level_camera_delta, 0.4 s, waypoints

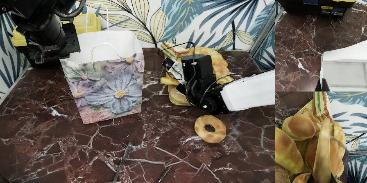R 198 405 447, 20 44 88, 54 -80 28, 15. L -196 258 367, -20 79 58, 95 0 32, 2. Camera 511, 1 74 67, 100 -1 0

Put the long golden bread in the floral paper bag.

R502486501504501502498 L500500500500500500498
